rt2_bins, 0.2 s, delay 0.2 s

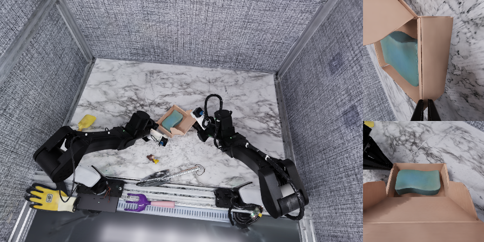R 295 -83 114, 46 71 -54, 84 -55 -1, 4. L 303 98 47, 60 -39 -70, -58 39 -71, 6. Camera -106 -50 915, 46 3 -89, 9 -100 2

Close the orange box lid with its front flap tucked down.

0 131 132 131 128 127 128 248 128 128 128 127 128 128 240
